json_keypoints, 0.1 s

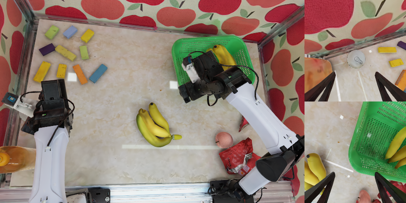R 394 -108 145, 26 0 -97, 43 -89 11, 88. L 303 447 137, 22 62 -75, 94 -35 -1, 89. Camera 149 194 849, 26 -19 -95, -5 -98 19
{"right": {"points": [363.6, -108.2, 260.6, 370.8, -59.7, 138.5, 417.6, -156.3, 150.7]}, "left": {"points": [276.2, 371.8, 227.2, 353.9, 427.9, 136.6, 251.4, 465.6, 138.0]}}

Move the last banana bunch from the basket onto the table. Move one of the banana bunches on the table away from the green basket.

{"right": {"points": [410.2, -174.8, 266.8, 430.8, -124.0, 146.9, 481.2, -219.1, 164.9]}, "left": {"points": [276.2, 372.0, 226.9, 353.8, 428.2, 136.3, 251.3, 465.9, 137.7]}}
